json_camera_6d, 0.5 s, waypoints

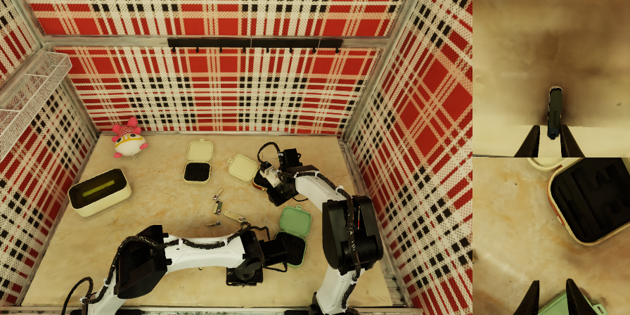R 138 142 953, -22 38 90, 82 -43 38, 26. L 20 374 812, -4 65 76, 100 2 4, 19. Camera 883, 1 -64 -76
{"right": {"position": [0.138, 0.142, 0.953], "rotation": [-0.532, -0.818, 0.217, 0.819, -0.432, 0.379], "gripper": 0.026}, "left": {"position": [0.020, 0.374, 0.812], "rotation": [-0.006, -0.758, 0.652, 0.999, 0.024, 0.037], "gripper": 0.019}}

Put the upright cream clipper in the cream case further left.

{"right": {"position": [0.138, 0.142, 0.953], "rotation": [-0.531, -0.819, 0.218, 0.819, -0.431, 0.378], "gripper": 0.026}, "left": {"position": [-0.010, 0.330, 0.793], "rotation": [0.050, -0.849, 0.525, 0.999, 0.037, -0.035], "gripper": 0.026}}
